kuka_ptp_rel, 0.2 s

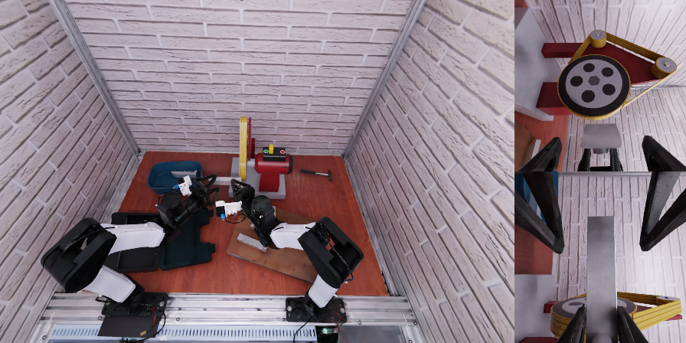R joints 41 95 39 57 6 -90, 367 -6 217, 82 58 0, 0 -1 100, 27. L joints -31 87 31 57 5 -89, 365 68 218, 81 -59 1, -1 0 100, 75. Camera -132 -80 887, 65 -1 -76, 2 -100 3

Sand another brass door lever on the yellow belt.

R: GRIP(0.0)
